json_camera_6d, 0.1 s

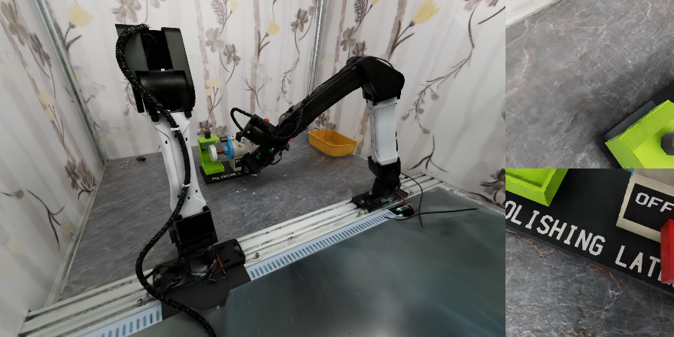R -19 4 748, -48 45 75, 67 -36 65, 37. L -266 -200 720, 19 29 94, 98 4 -21, 35. Camera 430, 0 -88 -48
{"right": {"position": [-0.019, 0.004, 0.748], "rotation": [-0.563, -0.816, 0.131, 0.673, -0.361, 0.645], "gripper": 0.037}, "left": {"position": [-0.266, -0.200, 0.720], "rotation": [0.096, -0.955, 0.280, 0.978, 0.038, -0.205], "gripper": 0.035}}

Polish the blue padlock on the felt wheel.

{"right": {"position": [-0.065, -0.024, 0.736], "rotation": [-0.408, -0.899, 0.162, 0.805, -0.271, 0.528], "gripper": 0.000}, "left": {"position": [-0.266, -0.200, 0.720], "rotation": [0.095, -0.955, 0.280, 0.978, 0.038, -0.205], "gripper": 0.036}}
